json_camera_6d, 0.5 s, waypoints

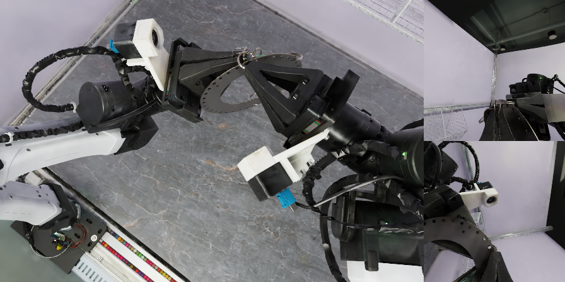R 50 -75 351, -82 -57 4, 17 -31 -93, 2. L 27 -95 379, 75 -16 -64, -9 93 -34, 2. Camera 769, 0 -27 -96
{"right": {"position": [0.050, -0.075, 0.351], "rotation": [-0.545, 0.759, -0.356, 0.171, -0.315, -0.934], "gripper": 0.002}, "left": {"position": [0.027, -0.095, 0.379], "rotation": [-0.658, -0.317, -0.683, -0.095, 0.935, -0.343], "gripper": 0.002}}

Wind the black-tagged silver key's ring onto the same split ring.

{"right": {"position": [0.050, -0.075, 0.354], "rotation": [-0.545, 0.756, -0.362, 0.172, -0.322, -0.931], "gripper": 0.000}, "left": {"position": [0.027, -0.096, 0.379], "rotation": [-0.658, -0.317, -0.683, -0.095, 0.935, -0.343], "gripper": 0.009}}
